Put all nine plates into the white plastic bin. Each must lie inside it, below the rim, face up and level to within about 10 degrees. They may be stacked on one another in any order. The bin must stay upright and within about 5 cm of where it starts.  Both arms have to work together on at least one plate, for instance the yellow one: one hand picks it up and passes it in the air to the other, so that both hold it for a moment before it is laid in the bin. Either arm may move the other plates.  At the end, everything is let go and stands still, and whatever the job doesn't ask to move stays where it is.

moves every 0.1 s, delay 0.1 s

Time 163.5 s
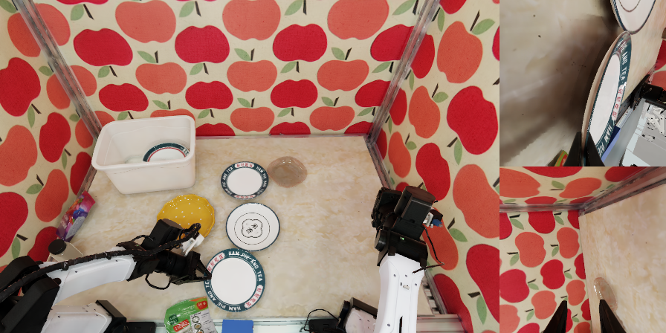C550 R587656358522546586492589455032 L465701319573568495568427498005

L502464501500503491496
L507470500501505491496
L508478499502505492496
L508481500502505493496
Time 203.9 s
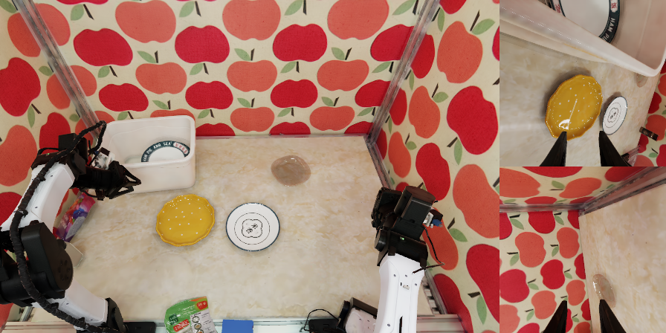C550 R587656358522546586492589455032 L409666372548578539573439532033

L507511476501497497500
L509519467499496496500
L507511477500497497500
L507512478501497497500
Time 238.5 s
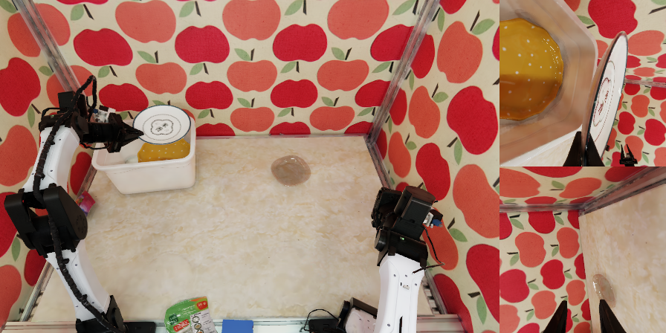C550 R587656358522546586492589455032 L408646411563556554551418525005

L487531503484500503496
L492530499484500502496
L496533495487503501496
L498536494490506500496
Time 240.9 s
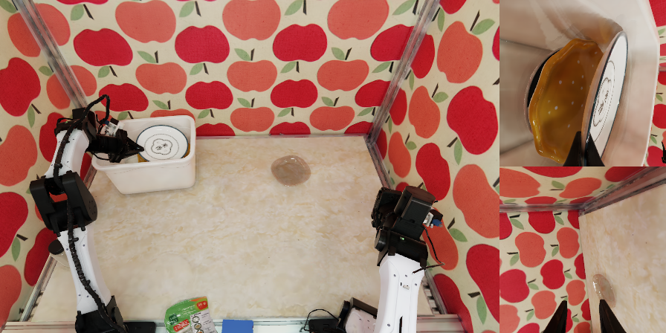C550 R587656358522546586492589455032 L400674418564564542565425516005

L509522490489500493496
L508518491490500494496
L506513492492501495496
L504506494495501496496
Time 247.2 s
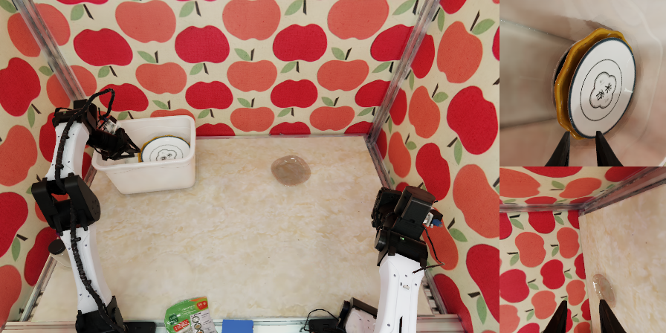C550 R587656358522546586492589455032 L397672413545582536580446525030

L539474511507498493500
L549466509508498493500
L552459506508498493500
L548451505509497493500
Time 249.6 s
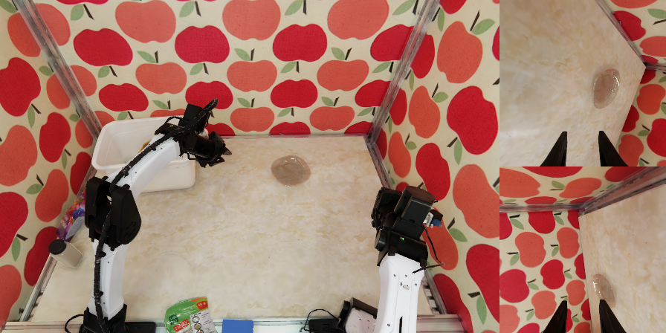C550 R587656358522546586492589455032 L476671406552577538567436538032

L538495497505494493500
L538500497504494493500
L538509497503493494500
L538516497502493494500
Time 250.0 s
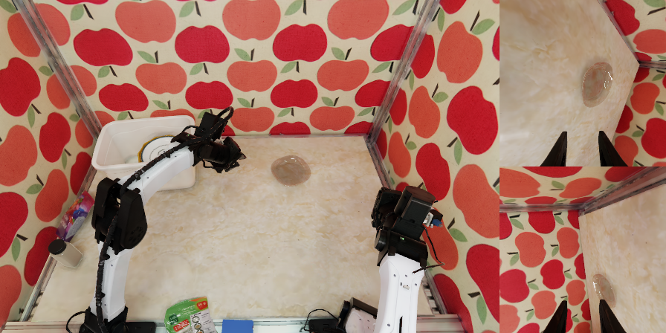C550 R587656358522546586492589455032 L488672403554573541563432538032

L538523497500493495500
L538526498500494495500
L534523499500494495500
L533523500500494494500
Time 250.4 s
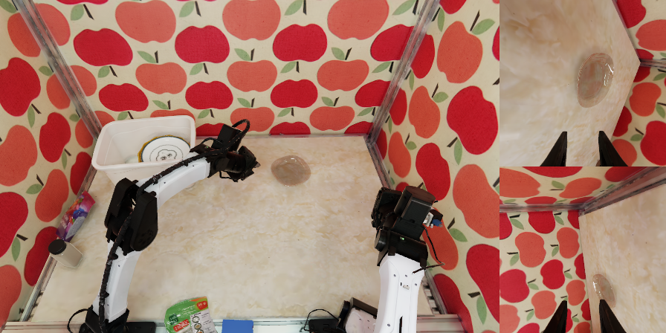C550 R587656358522546586492589455032 L500681401555572542560431541032

L530521501501494494500
L525518502501494495500
L519517503501495496500
L515514504501495496500
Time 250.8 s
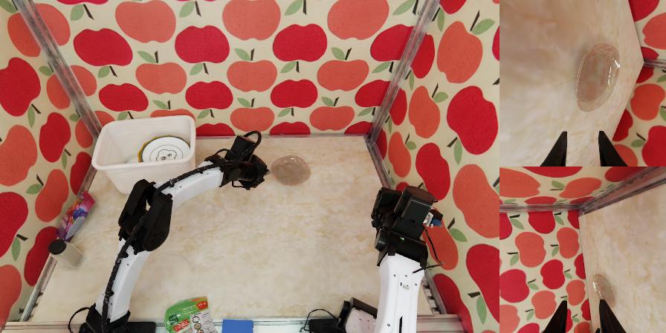C550 R587656358522546586492589455032 L508689400556571543556430543032

L512511506501496496500
L511509505501496496500
L510504503501497497500
L509501503502498497500
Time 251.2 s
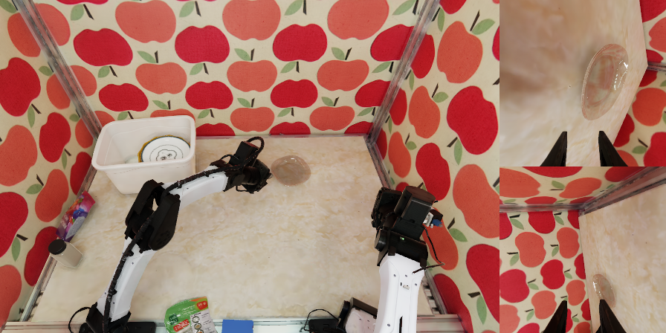C550 R587656358522546586492589455032 L510695401556571543554429546032

L509500503502498497500
L509500504503499497500
L509502504502499498500
L509503503502499498500
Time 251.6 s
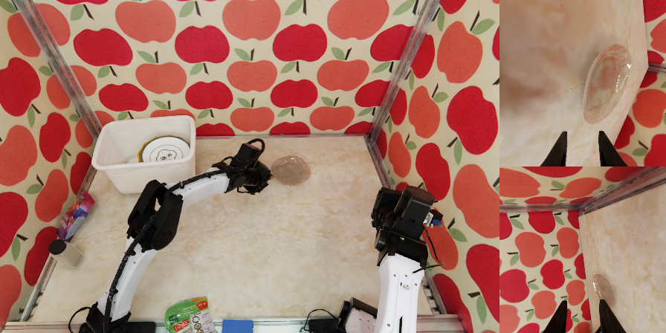C550 R587656358522546586492589455032 L511697402556570544553429546032

L509500503502499498500
L509495503503499498500
L508491503503499497500
L508489503503499497500
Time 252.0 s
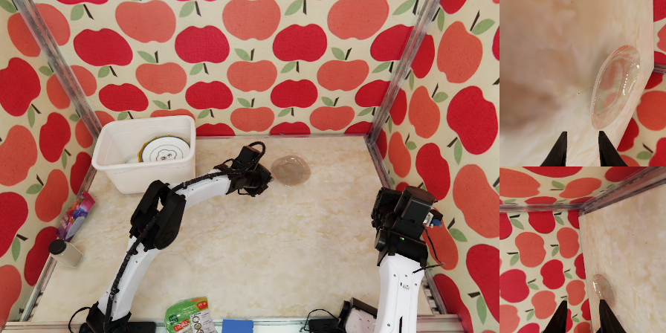C550 R587656358522546586492589455032 L511700402556571543554430547032

L508489502503499497500
L508489502503499497500
L507490502503499498500
L505492502
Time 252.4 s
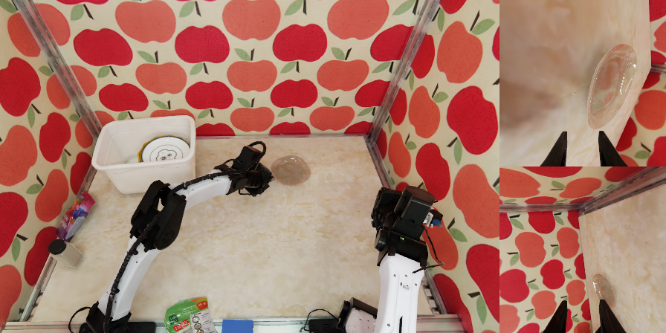C550 R587656358522546586492589455032 L512699402556570544553428546032

L502495502
L499498501
hold
hold
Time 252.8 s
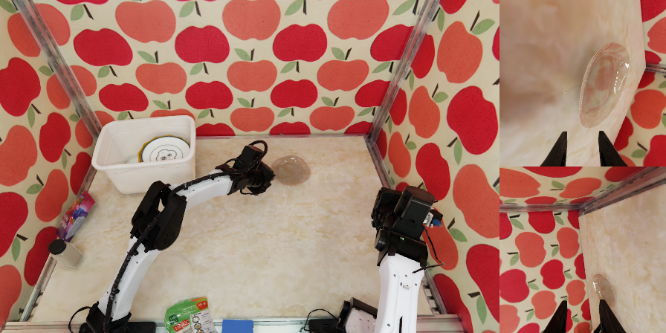C550 R587656358522546586492589455032 L513698403557568546552427545032

hold
L503504500
L508508500
L511512503
L514516505
L514521506
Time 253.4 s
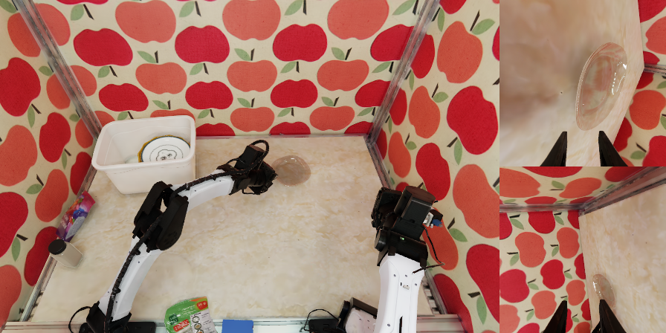C550 R587656358522546586492589455032 L516698404557567547551426544032

L513523508
L511522507
L510519505497500502500
L509516504497500502490
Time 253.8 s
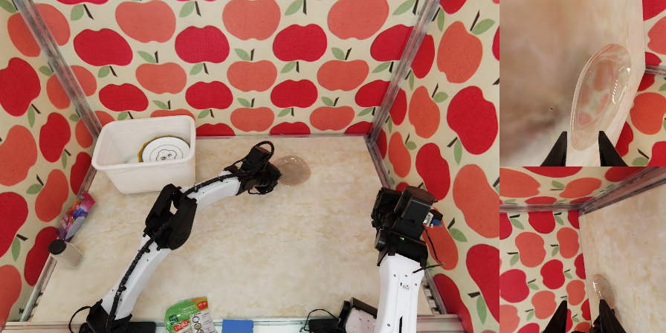C550 R587656358522546586492589455032 L520703408558566547550425543032

L509514503497500502490
L508515502497500502488
L507516502497500502493
L505517500497500503491
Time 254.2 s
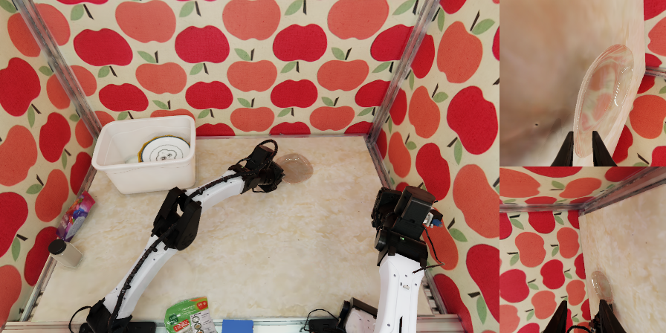C550 R587656358522546586492589455032 L523704410558566548550425543019

L503517499497501503495
L501517496497501503494
L499517495497501502500
L499515495497501502500
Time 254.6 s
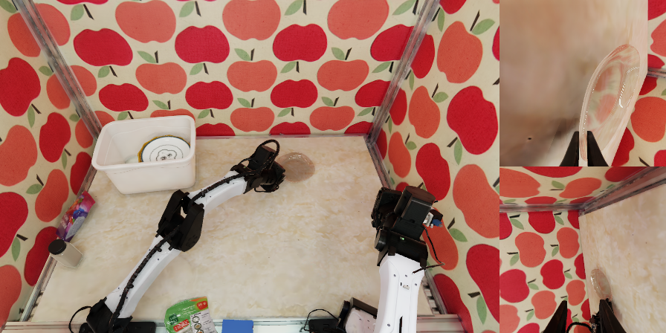C550 R587656358522546586492589455032 L525706412558566548550425544008

L499516495497501502500
L499515495498501502494
L499514495498501502494
L497505493497501502500
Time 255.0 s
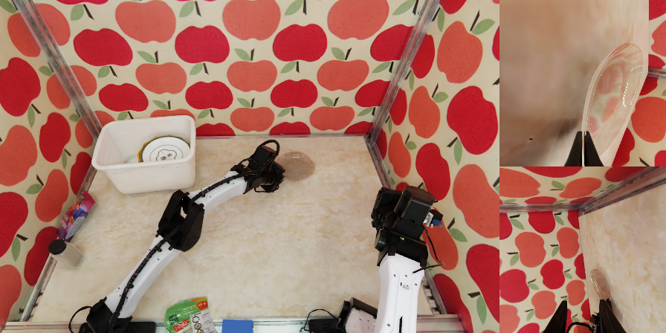C550 R587656358522546586492589455032 L525706412558566548550425544004

L496495492497501502500
L495482491497501503500
L494468491497501503498
L493455490497501503498
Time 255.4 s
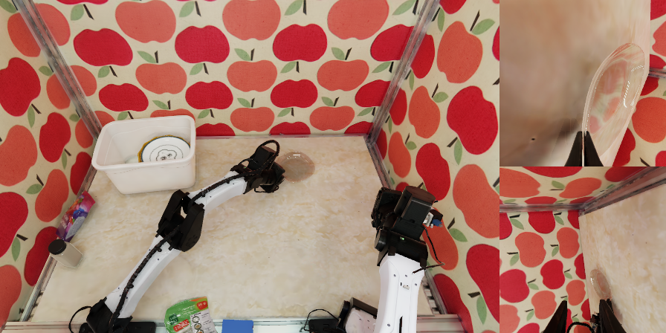C550 R587656358522546586492589455032 L524707411557567547551426545004

L495443492
L497446495
L499455497
L498472496
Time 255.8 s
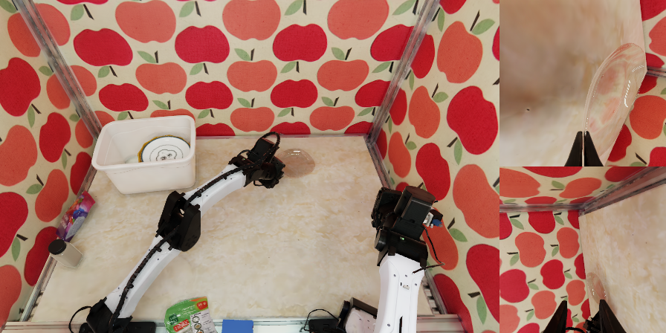C550 R587656358522546586492589455032 L523697410555570545552429547004

L499478496
L500476498
L501475499502501498498
L502474500503501498498
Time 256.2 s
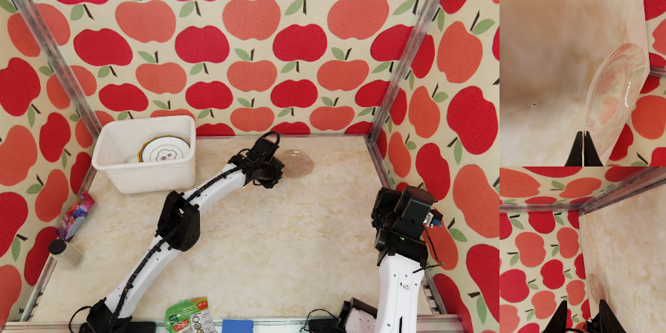C550 R587656358522546586492589455032 L522699409554572543554431548004

L503474501503501497498
L502480501503501498498
L502491500
hold
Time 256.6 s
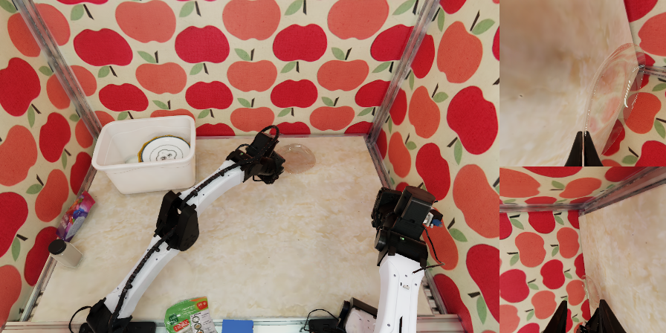C550 R587656358522546586492589455032 L523691409556569546552428546004

L500507499
L500508499
L500508499
L500508499
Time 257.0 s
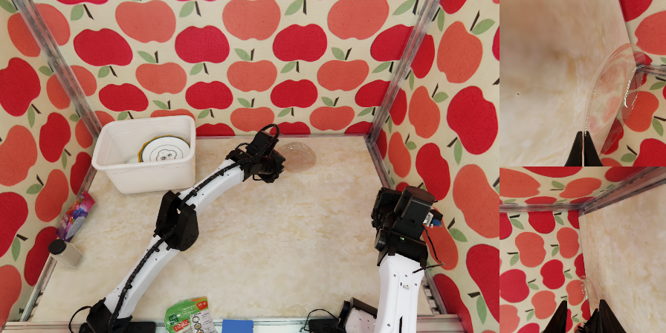C550 R587656358522546586492589455032 L523690409556569546552428545004

L500508499
L500508500
L500508500
L500507500
L500507500
L500507500
L500507500
L500507500
L500507500
L500506500
L491498501
L482489503499501501498
L468476504500502501498
L459450506502503499498
L447427511505503498498
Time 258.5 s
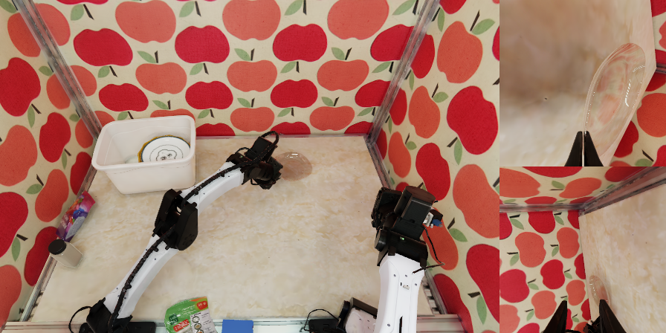C550 R587656358522546586492589455032 L518698407552575539558434549004

L462427513507502496498
L459432507506504497498
L454445501502505499498
L444450495500506502498
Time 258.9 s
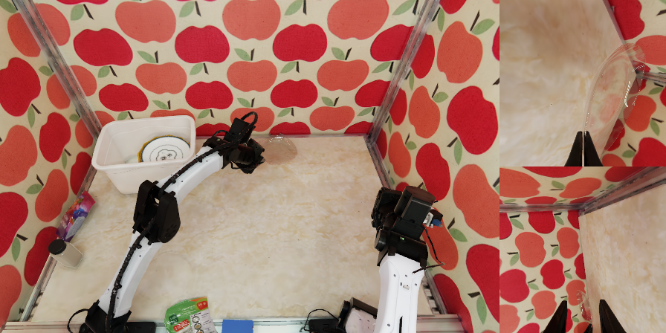C550 R587656358522546586492589455032 L504682413554572543556431545004

L445450495500506501498
L446449497501505500498
L453453495502505499498
L469463491501505499498
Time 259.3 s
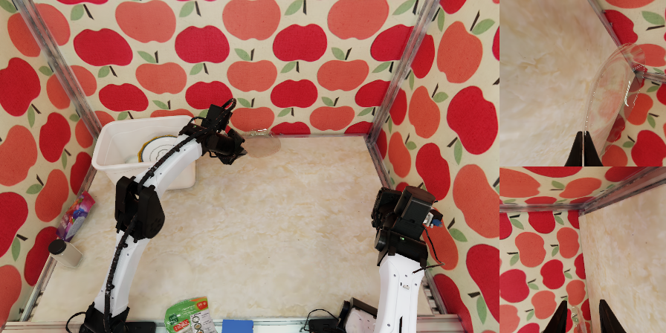C550 R587656358522546586492589455032 L485672414554574541559433544004

L470464489502504499498
L467464490502504498498
L461460490502504497498
L467461493503503497498
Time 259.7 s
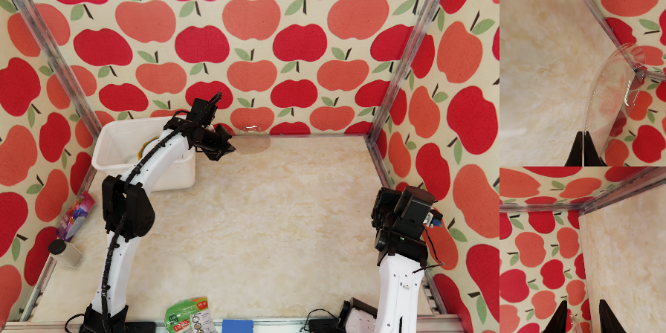C550 R587656358522546586492589455032 L477668413555574538561433542004

L463462494504502497498
L463465492504503496498
L458465490504504495498
L469466490504504495498
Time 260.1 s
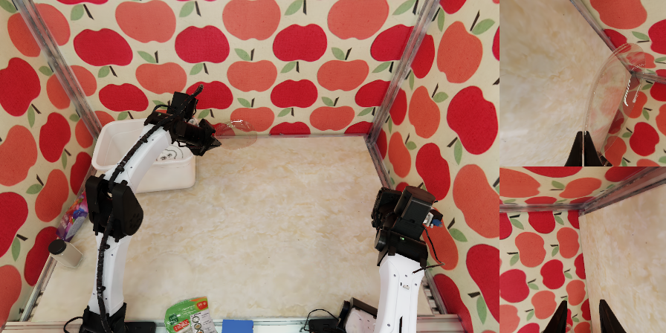C550 R587656358522546586492589455032 L465663414556573539560431541004

L466466492505504495498
L466468491505504495498
L460469489505504495498
L469471489504504495498
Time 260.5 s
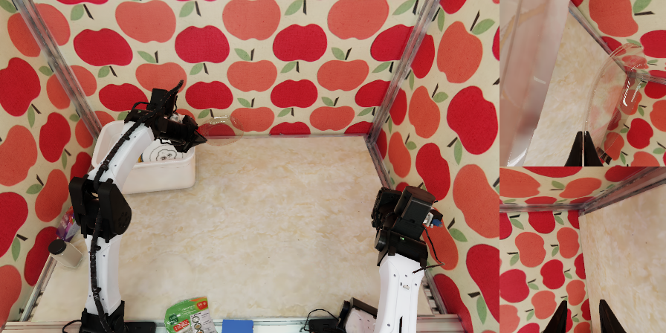C550 R587656358522546586492589455032 L455660415559570541559429539004

L466471490505504495498
L466473490505504495498
L461475489505505495498
L470475488504504496498
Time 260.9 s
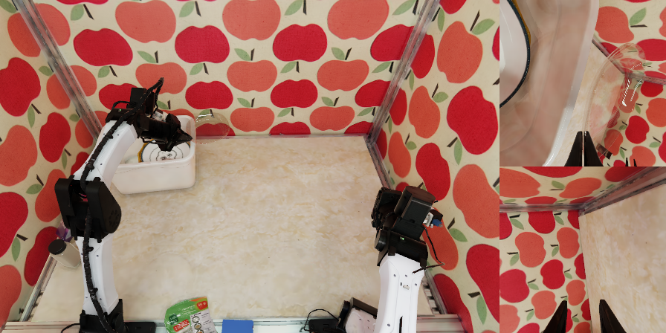C550 R587656358522546586492589455032 L441658415561567542557426536004

L468478488504504496498
L468479487504504496498
L463480488504505496498
L473481488504504496498
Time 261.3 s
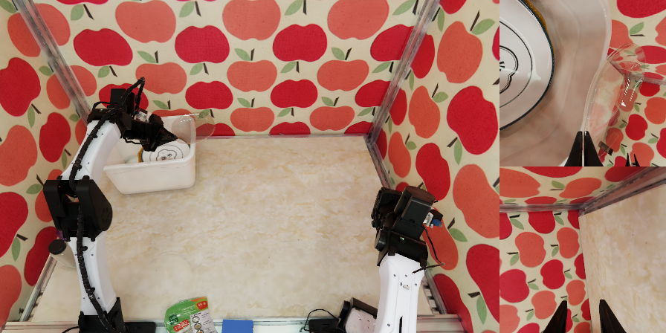C550 R587656358522546586492589455032 L430658415562566542556425535004

L470484490503504497498
L470488491503504497498
L471489492502505497498
L468497493501504497498
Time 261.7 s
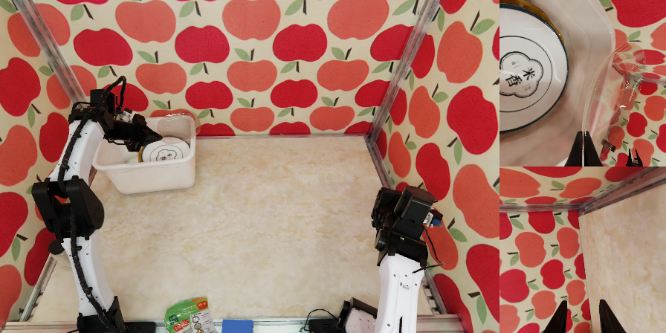C550 R587656358522546586492589455032 L420656414563565544556424532004

L464503493500504497498
L468505491499504497498
L472502492499504497498
L482498491500504496498
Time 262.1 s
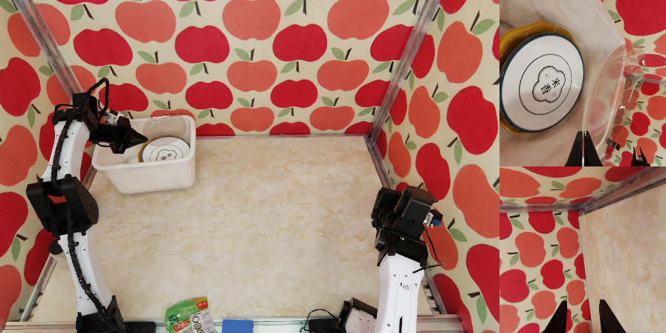C550 R587656358522546586492589455032 L407659414562565543557424531004

L489495491500503496498
L496500492501505496498
L499506495502507497498
L499517498503510498498
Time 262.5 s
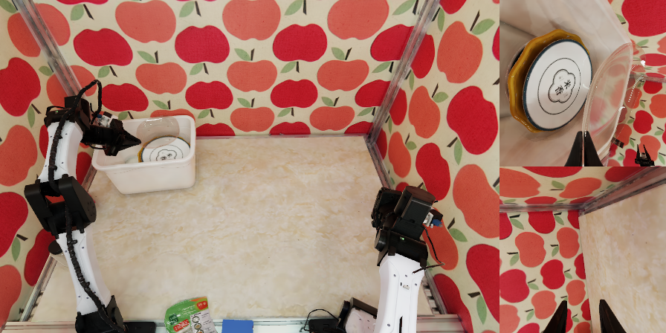C550 R587656358522546586492589455032 L402662414563565542559424528004

L498526499503511498498
L498528500502510499498
L498523499501509499498
L500515498501507499498
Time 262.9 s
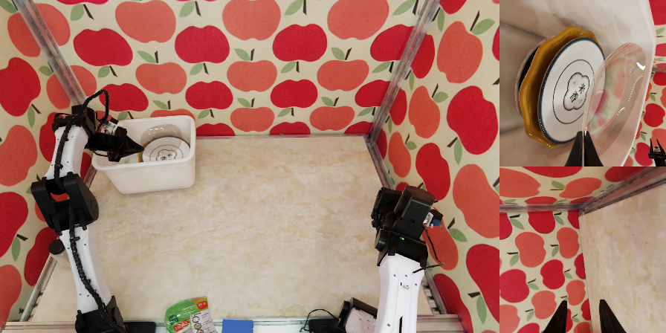C550 R587656358522546586492589455032 L401673415566566536563425522004

L500510497500505499498
L501505496499503499498
L501505496
L501506496497501499498
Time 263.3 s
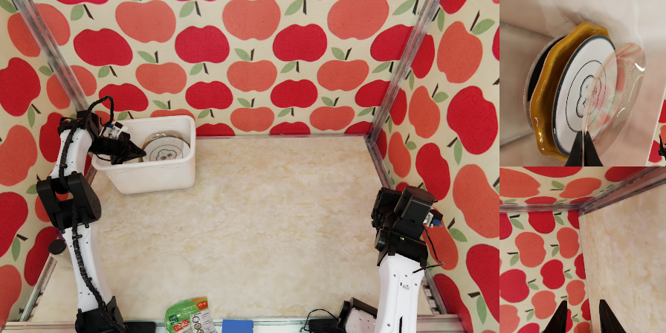C550 R587656358522546586492589455032 L401678416566567534565426519004

L500504496
L500506495497500500498
L499506495496500500498
L499507495496500500498
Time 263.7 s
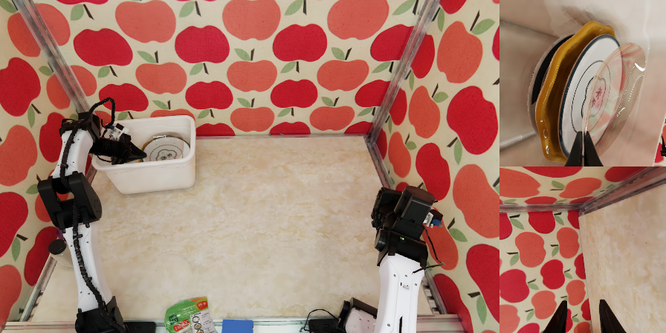C550 R587656358522546586492589455032 L401680416566567533565427519004

L499507495496500500498
L500504495496499500498
L500501495497499500498
L501500495497500499498
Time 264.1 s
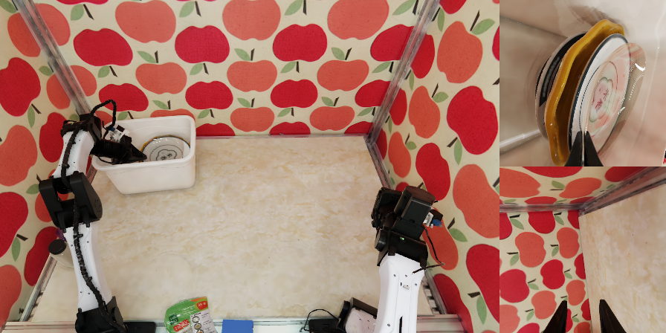C550 R587656358522546586492589455032 L400682416565569533566428520004

L501498495497500499498
L502497495497500498498
L502497495497500498498
L502497495
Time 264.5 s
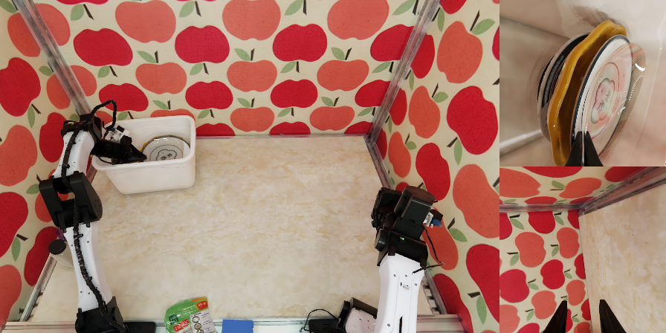C550 R587656358522546586492589455032 L400682416565569532567428521004

L501497497
L501498498
L501498499
hold
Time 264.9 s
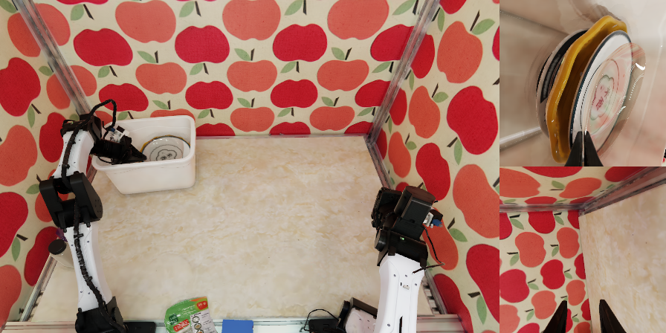C550 R587656358522546586492589455032 L400682415565569531566428522004

L501503500499499500498
L501506500498499501498
L501506500
L501506499
L501506499498499501514
L500506499498499501509
L500506499498499501506
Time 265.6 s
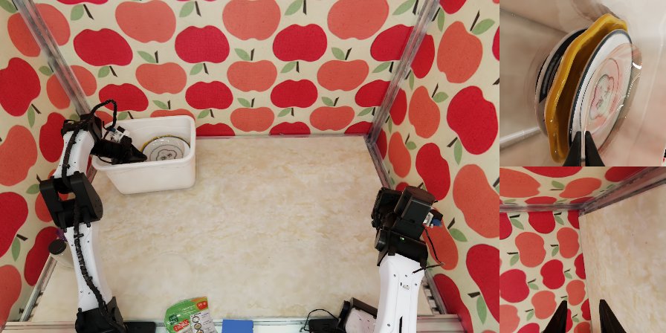C550 R587656358522546586492589455032 L401682415565569531566428522010

L499507499497498501500
L498506498498498501500
L498505499
L497502499
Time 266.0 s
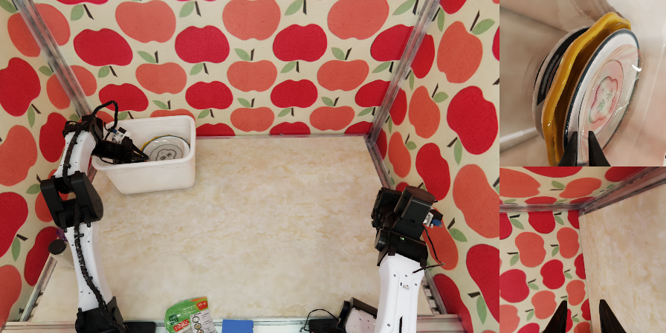C550 R587656358522546586492589455032 L402684415566569530565428523012

L499497500501499505504
L501496500502499508500
L504495501503499510508
L505496502504499511506
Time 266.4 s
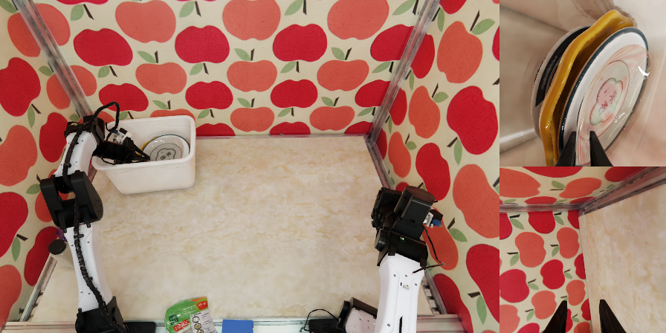C550 R587656358522546586492589455032 L403684415564570531566429523016

L505498502503499511508
L503499503503499511506
L500498503503499508500
L497498502502499506500
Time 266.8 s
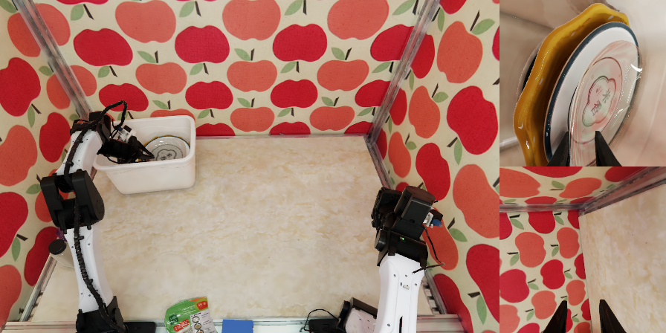C550 R587656358522546586492589455032 L406683415558575532573435521025

L493492499501499503500
L491485497
L486472494
L483459491
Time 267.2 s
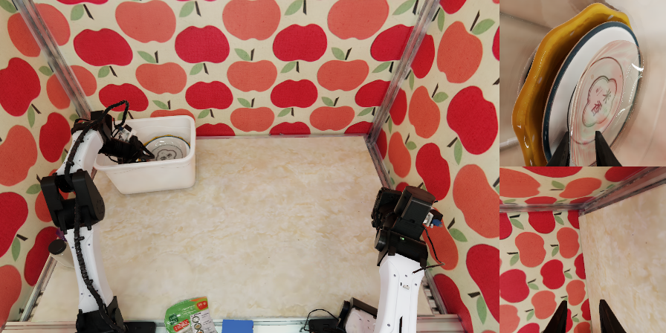C550 R587656358522546586492589455032 L405682415555577532575437522026

L485466493
L492482494
L499499494
L502502497
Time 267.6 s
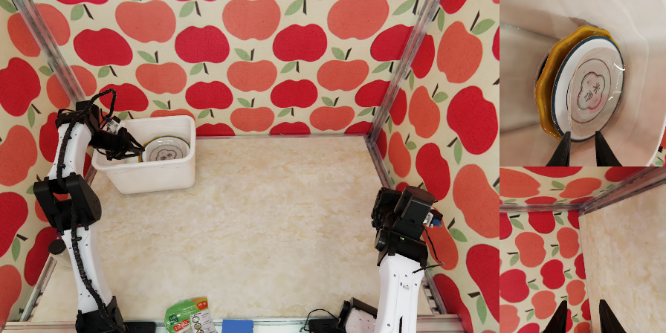C550 R587656358522546586492589455032 L400672413552578535576439523026

hold
L501500502
L501500502
L502500502
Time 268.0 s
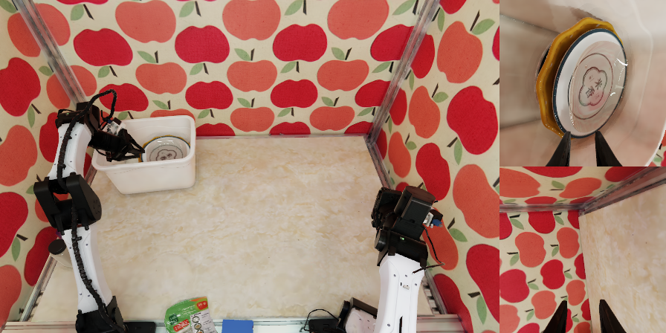C550 R587656358522546586492589455032 L401673413553578533576439523026

L502499501
L502499501
L502499501
L502499501
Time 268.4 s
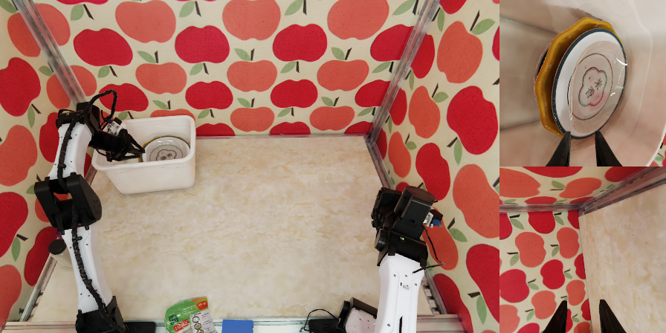C550 R587656358522546586492589455032 L401673413553578533576439521026

hold
hold
hold
hold
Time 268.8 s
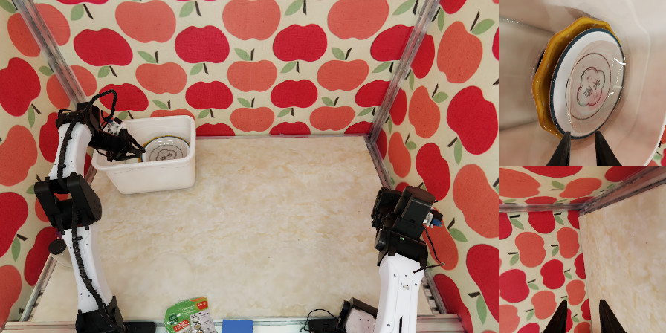C550 R587656358522546586492589455032 L401672413554577533576438521026

L501491502503500499500
L501483503506500496500
L503467500509499494500
L504452495512499492500
L502443476512498491500
